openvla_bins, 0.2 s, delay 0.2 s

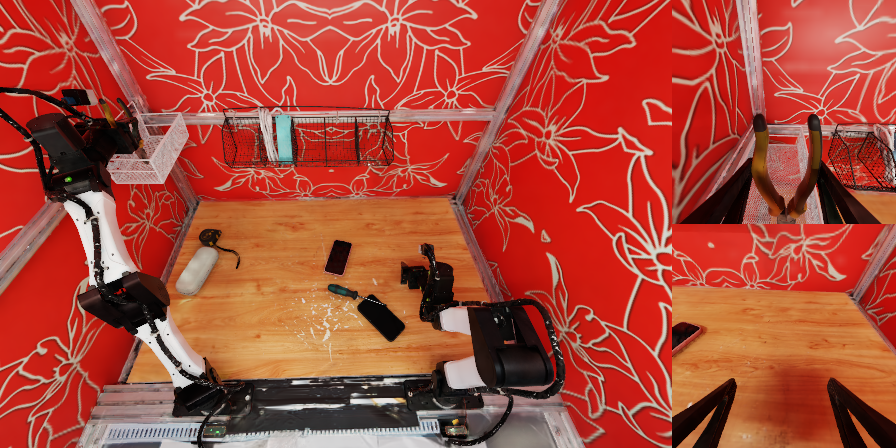R 270 132 920, -5 -43 90, 100 -7 2, 93. L -534 -252 687, -5 -76 65, 100 -3 4, 62. Camera 866, 0 -65 -76

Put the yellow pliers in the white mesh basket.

128 128 128 128 128 128 255 128 129 131 125 128 128 56
